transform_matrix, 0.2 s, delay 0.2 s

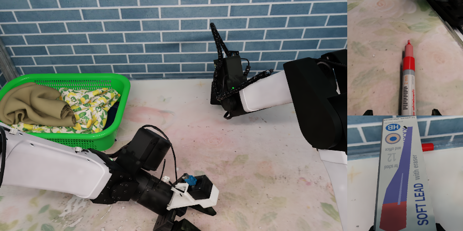R 597 -208 56, 84 -17 -52, -20 -98 0, 49. L 185 -83 53, -31 -81 -50, -93 36 -1, 51. Camera -65 -24 571, 74 -2 -67, -6 -100 -4
right matrix: 0.505 -0.197 0.840 0.597 -0.105 -0.980 -0.167 -0.208 0.857 -0.004 -0.516 0.056; gripper: 0.049
left matrix: -0.187 -0.932 -0.311 0.185 -0.464 0.362 -0.809 -0.083 0.866 -0.007 -0.500 0.053; gripper: 0.051

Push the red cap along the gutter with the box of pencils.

right matrix: 0.497 -0.174 0.850 0.592 -0.090 -0.985 -0.148 -0.192 0.863 -0.003 -0.505 0.053; gripper: 0.032
left matrix: -0.187 -0.932 -0.310 0.185 -0.464 0.362 -0.809 -0.083 0.866 -0.007 -0.500 0.053
